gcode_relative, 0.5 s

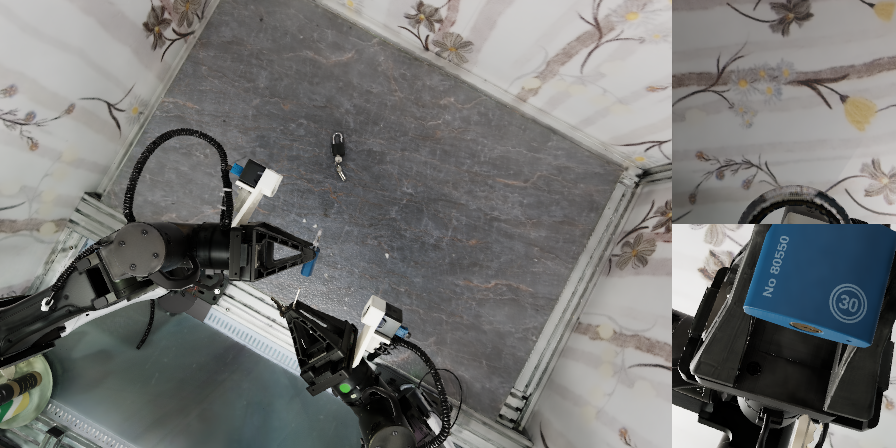R 127 27 413, 37 91 20, 39 4 -92, 17. L 207 54 431, 43 -90 1, -12 -4 99, 37. Camera 234 31 920, 5 2 -100, 48 -87 1

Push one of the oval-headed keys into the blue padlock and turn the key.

T1 G91 G1 X11.2 Y1.8 Z3.7 A0.1 B0.0 C-0.3 S0.0
T2 G91 G1 X0.0 Y0.0 Z-1.7 A0.0 B0.0 C0.0 S24.8
